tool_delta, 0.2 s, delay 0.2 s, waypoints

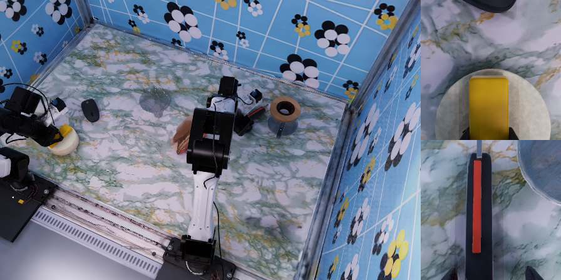R 117 986 686, 44 85 30, 61 -4 -79, 53. L -509 959 618, 24 91 33, 81 0 -58, 29. Camera 1011, 0 85 53, 100 0 0

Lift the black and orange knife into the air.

R503491513503500502499 L500500500500500500494
